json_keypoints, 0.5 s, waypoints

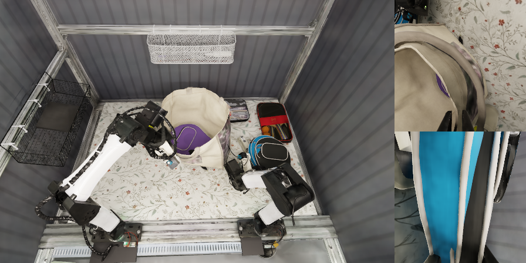R 247 -351 46, 49 -78 -39, -5 -47 88, 33. L 243 66 287, 21 -42 -88, -47 75 -47, 9. Camera -161 -16 970, 57 -3 -82, -3 -100 1
{"right": {"points": [188.6, -258.1, 92.9, 248.7, -339.0, 22.7, 246.1, -363.9, 68.8]}, "left": {"points": [217.8, 116.3, 392.6, 236.4, 76.6, 280.0, 250.1, 54.8, 293.7]}}

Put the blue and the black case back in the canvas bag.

{"right": {"points": [193.7, -261.5, 100.9, 253.7, -355.2, 54.8, 250.4, -363.9, 72.5]}, "left": {"points": [217.2, 117.0, 393.2, 238.6, 73.9, 282.8, 248.1, 59.0, 292.2]}}
